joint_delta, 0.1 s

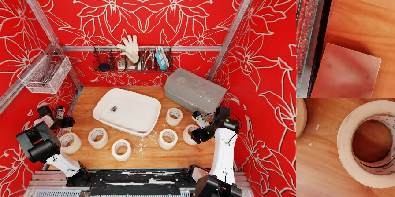R joints -24 62 65 -80 -16 -49, 195 -337 189, 32 16 -94, 46 -89 0, 87. L joints 40 100 62 -28 14 25, 333 519 58, 47 7 -88, 19 -98 3, 86. Camera -133 -54 880, 65 0 -76, 0 -100 0

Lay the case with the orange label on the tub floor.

R500500500500500500501 L493547454629477455501
